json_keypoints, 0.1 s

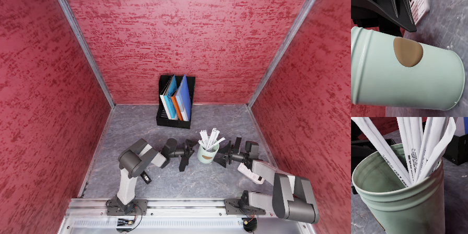R 252 -197 72, 42 85 -31, 85 -49 -21, 72. L 316 -63 72, 14 -96 -23, -32 17 -93, 70. Camera -103 61 880, 63 -1 -77, 0 -100 1
{"right": {"points": [201.6, -299.3, 108.6, 213.3, -174.3, 81.2, 291.1, -219.5, 62.3]}, "left": {"points": [299.1, 52.3, 99.0, 301.3, -55.6, 29.9, 330.1, -71.2, 113.6]}}

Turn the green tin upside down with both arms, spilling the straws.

{"right": {"points": [212.3, -293.0, 112.2, 224.3, -167.2, 89.1, 302.9, -211.4, 71.6]}, "left": {"points": [292.6, 41.8, 104.2, 300.9, -65.5, 34.3, 331.7, -79.6, 118.9]}}
